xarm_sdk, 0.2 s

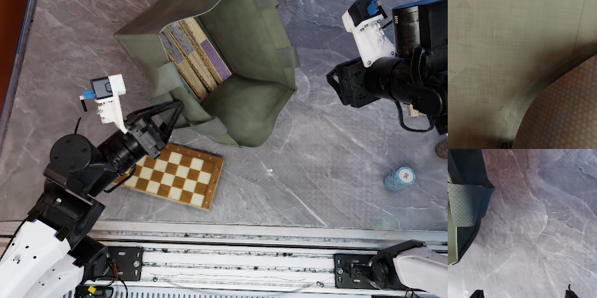R 324 -174 264, 54 29 -79, 44 -90 -3, 55. L 256 119 252, 72 -70 -2, -43 -47 77, 18. Camera -2 22 817, 31 2 -95, 3 -100 -1
right.set_servo_cartesian([323.6, -174.4, 264.0, -177.5, -37.6, 24.6])
right.set_gripper_position(498)
left.set_servo_cartesian([256.1, 119.4, 251.7, 91.8, -39.3, 44.7])
left.set_gripper_position(164)

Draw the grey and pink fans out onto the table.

right.set_servo_cartesian([312.2, -141.9, 282.1, -176.7, -44.4, 27.8])
right.set_gripper_position(489)
left.set_servo_cartesian([256.1, 119.5, 251.6, 91.8, -39.3, 44.7])
left.set_gripper_position(0)
